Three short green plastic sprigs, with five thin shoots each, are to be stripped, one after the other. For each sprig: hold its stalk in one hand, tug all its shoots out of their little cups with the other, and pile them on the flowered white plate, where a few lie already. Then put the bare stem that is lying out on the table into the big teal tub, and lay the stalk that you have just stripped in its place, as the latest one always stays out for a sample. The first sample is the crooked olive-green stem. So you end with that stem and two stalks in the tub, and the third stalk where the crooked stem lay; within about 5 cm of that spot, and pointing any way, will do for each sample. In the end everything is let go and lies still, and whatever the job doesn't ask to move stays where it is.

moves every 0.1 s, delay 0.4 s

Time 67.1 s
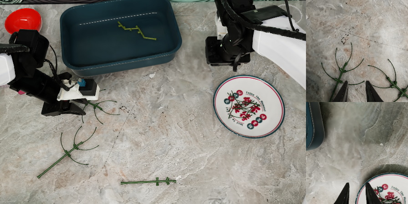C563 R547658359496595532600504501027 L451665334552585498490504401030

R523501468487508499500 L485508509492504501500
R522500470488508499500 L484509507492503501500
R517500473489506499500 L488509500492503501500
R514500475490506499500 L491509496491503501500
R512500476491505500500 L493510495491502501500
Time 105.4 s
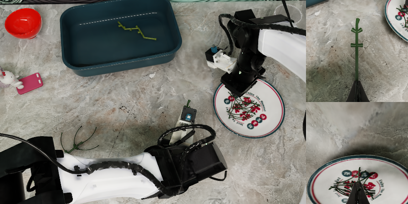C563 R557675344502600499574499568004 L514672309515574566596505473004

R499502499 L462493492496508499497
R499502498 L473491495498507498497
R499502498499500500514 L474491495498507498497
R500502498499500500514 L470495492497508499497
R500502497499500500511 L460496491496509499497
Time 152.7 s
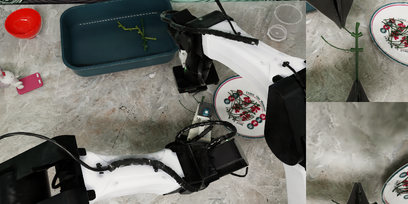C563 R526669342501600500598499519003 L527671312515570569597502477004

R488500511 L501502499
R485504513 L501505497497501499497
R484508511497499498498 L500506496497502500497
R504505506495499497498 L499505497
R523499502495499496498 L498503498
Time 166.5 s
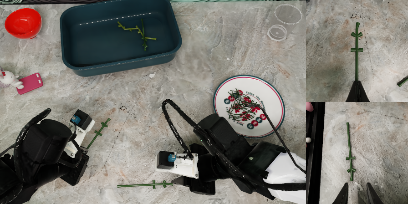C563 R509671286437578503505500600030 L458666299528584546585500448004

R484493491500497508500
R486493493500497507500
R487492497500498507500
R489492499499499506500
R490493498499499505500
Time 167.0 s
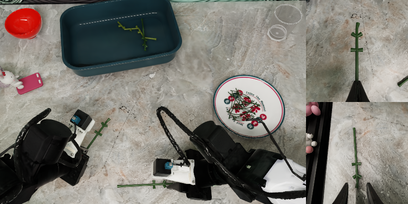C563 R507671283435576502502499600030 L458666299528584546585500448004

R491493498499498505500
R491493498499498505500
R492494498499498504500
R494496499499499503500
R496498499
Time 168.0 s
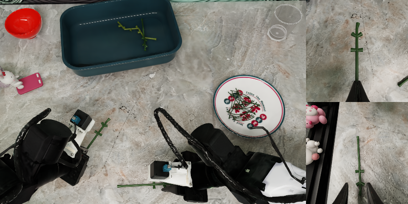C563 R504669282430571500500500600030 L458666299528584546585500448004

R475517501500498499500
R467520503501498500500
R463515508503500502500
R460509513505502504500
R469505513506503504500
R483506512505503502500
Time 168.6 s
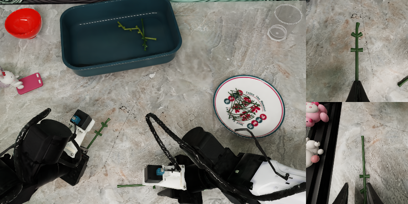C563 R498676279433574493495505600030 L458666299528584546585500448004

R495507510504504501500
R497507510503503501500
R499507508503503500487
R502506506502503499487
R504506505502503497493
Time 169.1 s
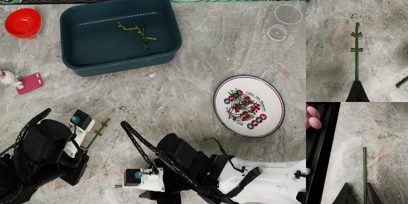C563 R490679280430572495495502600030 L458666299528584546585500448004

R505506504501503497500
R505506504501503497500
R505506504501502497500
R505506504501502497483
R505506503501502497483
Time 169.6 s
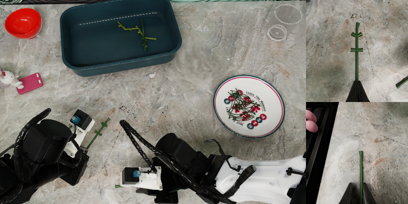C563 R488679281429570496495501600018 L458666299528584546585500448004

R505506502501501497495
R505506501
R505506500
R504506499
R503486501
R502466503
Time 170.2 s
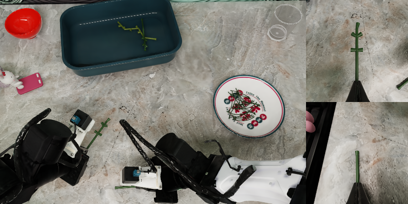C563 R488679282429570498496499600004 L458666299528584546585500448004

R502455517499505498497
R499447531500508501497
R497454543501511504497
R498464544500512504497
R498471540500511504497
R495474533500509505497
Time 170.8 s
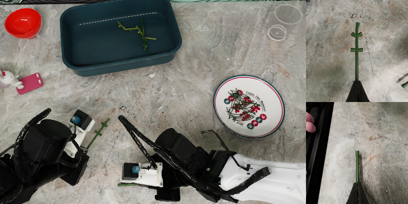C563 R490671288433574503504500600004 L458666299528584546585500448004

R492475530501508506497
R492477525500507506497
R491477523501506506497
R490476522501505507497
R490476519502504507497
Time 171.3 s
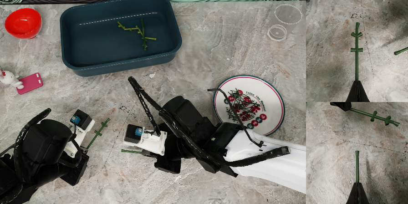C563 R493667302436575512518499598004 L458666299528584546585500448004

R490477517502503507497
R489477516502503507497
R489476516502502507497
R489476516502502507497
R489476515502502507497
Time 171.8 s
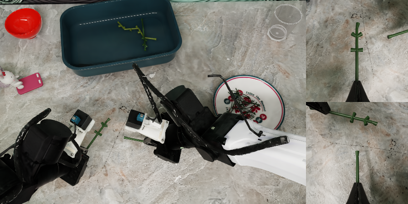C563 R494666308437576517526499597004 L458666299528584546585500448004

R489477512502501507497
R489479509502500507497
R489479507502500507497
R488479507502499507497
R488479507502499508497
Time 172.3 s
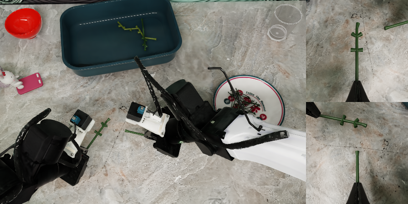C563 R494665311439576519529499596004 L458666299528584546585500448004

R488478507502499508497
R489480505502499507497
R491484503502499506497
R493488501502498505497
R495491500501499504497
R497493500501499503497
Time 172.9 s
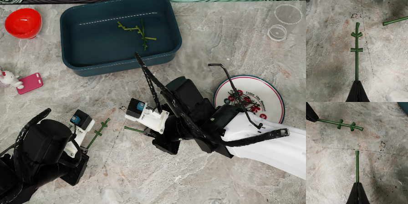C563 R493663313437575520530499595004 L458666299528584546585500448004

R498494501
R499495501
R500496501
R500497501
hold
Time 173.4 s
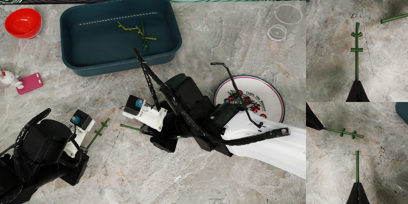C563 R491661313434573520529501596004 L458666299528584546585500448004

hold
hold
hold
R500498515501505500497
R500496530502510501497
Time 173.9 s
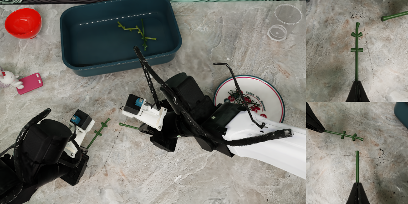C563 R491660313433572520529500596004 L458666299528584546585500448004

R500497532502510501497
R501503537502513500497
R502509539500514499497
R502508545500516499497
R502507537501513499497
R502506537501514500497
R502507538501515500497
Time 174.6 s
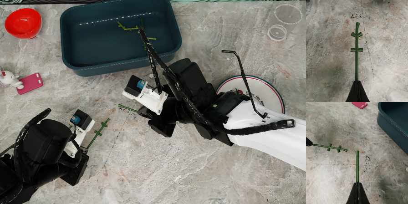C563 R491655325433568530539498592004 L458666299528584546585500448004

R501507546501517500497
R502508538501514500497
R502508539501514500497
R502509541502515500497
R502510548502517500497
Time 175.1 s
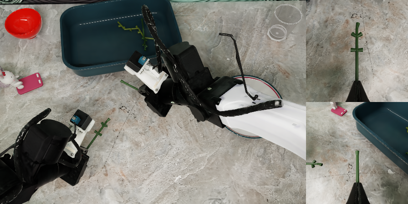C563 R491653340437565543554497584004 L458666299528584546585500448004

R503511539501515500497
R504512539501515500497
R503511541501516501497
R502511548502518501497
R503512539502515500497
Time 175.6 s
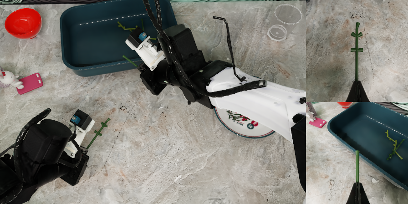C563 R491651357444562555568496574004 L458666299528584546585500448004

R505513539502515500497
R505512541502516501497
R504511548502518501497
R505514538501515500497
R506515537500515500497
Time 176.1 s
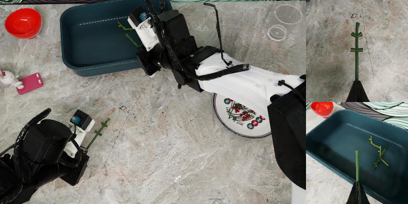C563 R491650372451558565578496562004 L458666299528584546585500448004

R506517538499516500497
R505518546500518500497
R508522532498515499497
R510525531497515498497 L507500496500507500497
R510526533497516498497 L513501492500514500497
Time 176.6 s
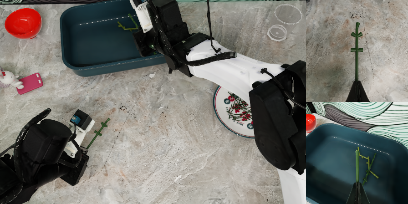C563 R490648386458553574586498550004 L458666299528584546585500448004

R507523534498516499497 L516501491500516499497
R509535530496514498497 L521502488500520499497
R510548525494513496497 L526502485500524499497
R510560517491510495497 L530502483500528499497
R510571508489507494497 L532502483500530498497
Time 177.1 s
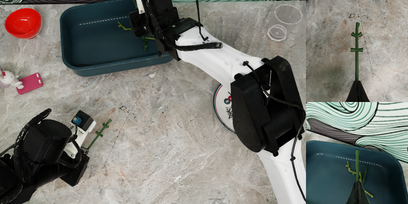C563 R490646403469547582594500535004 L459666298531585544581501442004

R510571500488505493497 L533500484500531497497
R508563499490504494497 L534498484501531496497
R506550499493504495497 L535496484502531496497
R506541499494503496497 L537493485502532495497
R506533500496503497497 L538491486502532494497
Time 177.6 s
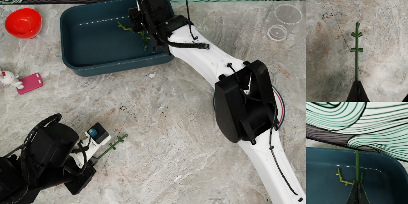C563 R491660409475553581596501529004 L465668292540586532562500422004

R505529500497503497497 L539489487503531494497
R505527499497503497527 L539491487503531493497
R505526500497503497527 L538493486502532493497
R506510496497503497519 L535500489502525493497
R507496493497503497500 L533505490502518493497
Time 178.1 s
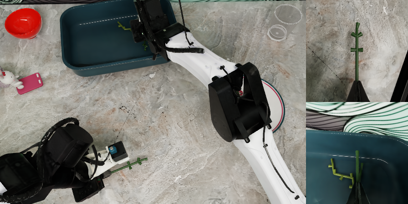C563 R492668408477557578596500528004 L473671286547587514532498405004

R507489491497503497500 L530506492502512493497
R509474487498503497500 L525509495501508494497
R511459484500502498500 L519513497500505495497
R511454484 L515515497500504495497
R517458480 L512510497500503495497
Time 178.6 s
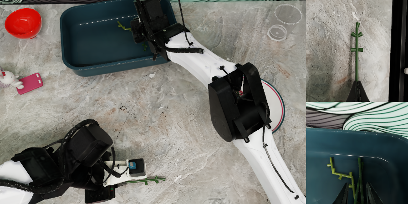C563 R492669408478559577596500528030 L482674282550586502507498400004

R524469475 L512504497500503495497
R526485475499502497500 L511500497500503495497
R528488478 L509500496499503497527
R530488478 L507501495499503497527
R533489475 L507501494498503498519
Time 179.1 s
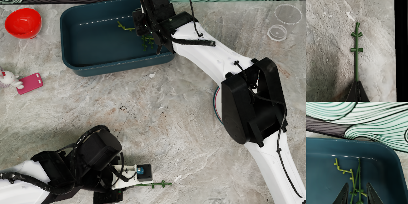C563 R497654401478560577596500527030 L485679282552586502504499400004

R531485477504501500540 L504486494498503498500
R527481480505500501540 L502471494498503498500
R520485485505500500521 L501466495499502498500
R511491492504500499500 L497458500499502497500
R504496497503500499500 L488460501498502499500
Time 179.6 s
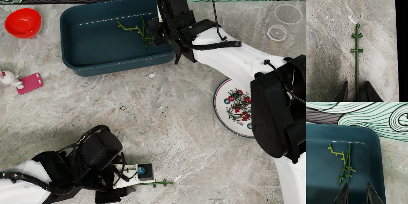C563 R509652389481563575597499525049 L486679283553585502504500400030

R502502498 L483465500496502501500
R502504497 L478467502497503501500
R502504497 L476472501496504501500
R503504497 L476476501496504501500
R502503497 L481478499497504500500
